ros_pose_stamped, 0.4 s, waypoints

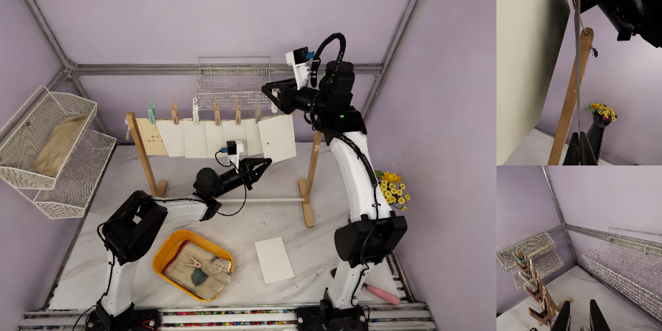R 467 -120 495, 55 83 -7, 80 -54 -24, 18. L 378 -123 300, 30 -89 33, -92 -19 33, 0. Camera -119 -52 888, 63 -2 -77, -2 -100 1
right_pose: {position: {x: 0.4672, y: -0.1197, z: 0.4954}, orientation: {x: -0.680, y: -0.266, z: -0.557, w: 0.396}}
right_gripper: {position: 0.0175}
left_pose: {position: {x: 0.3782, y: -0.1233, z: 0.2995}, orientation: {x: 0.524, y: -0.247, z: 0.567, w: 0.586}}
left_gripper: {position: 0.0000}

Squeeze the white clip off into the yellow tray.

right_pose: {position: {x: 0.4571, y: -0.1235, z: 0.5154}, orientation: {x: -0.662, y: -0.264, z: -0.578, w: 0.397}}
right_gripper: {position: 0.0132}
left_pose: {position: {x: 0.3781, y: -0.1234, z: 0.2996}, orientation: {x: 0.523, y: -0.247, z: 0.567, w: 0.586}}
